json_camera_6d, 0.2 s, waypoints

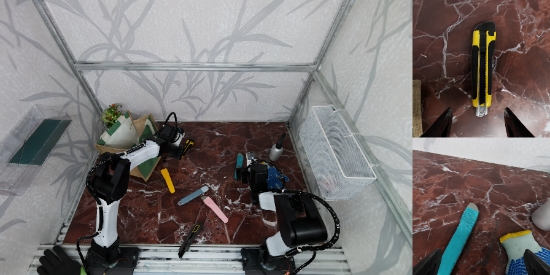R 210 142 975, 1 -38 93, 99 -12 -6, 95. L -151 75 1051, 21 19 96, 91 32 -26, 59. Camera 929, 0 -63 -78
{"right": {"position": [0.210, 0.142, 0.975], "rotation": [-0.136, -0.918, -0.373, 0.991, -0.122, -0.060], "gripper": 0.095}, "left": {"position": [-0.151, 0.075, 1.051], "rotation": [0.360, -0.927, 0.104, 0.910, 0.324, -0.259], "gripper": 0.059}}

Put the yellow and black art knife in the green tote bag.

{"right": {"position": [0.210, 0.142, 0.975], "rotation": [-0.136, -0.918, -0.373, 0.991, -0.122, -0.060], "gripper": 0.095}, "left": {"position": [-0.146, 0.074, 1.057], "rotation": [0.368, -0.925, 0.090, 0.905, 0.335, -0.262], "gripper": 0.059}}
